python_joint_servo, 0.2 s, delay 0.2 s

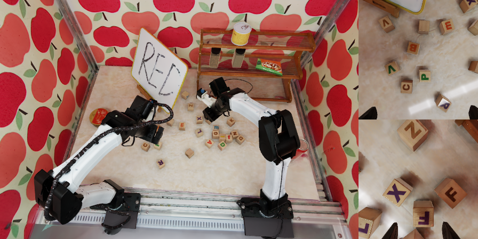R joints 26 115 85 -41 -7 -18, 401 -83 73, 25 25 -93, 71 -70 0, 49. L joints -30 69 62 -58 -4 -8, 245 175 184, 39 -15 -91, -37 -93 0, 95. Camera -149 27 955, 50 3 -86, 5 -100 -1
right.servo_j([0.457, 2.009, 1.489, -0.708, -0.118, -0.317])
right.gripper.move(0.049)
left.servo_j([-0.525, 1.206, 1.078, -1.011, -0.064, -0.134])
left.gripper.move(0.095)

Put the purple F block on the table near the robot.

right.servo_j([0.444, 2.023, 1.460, -0.679, -0.126, -0.339])
right.gripper.move(0.048)
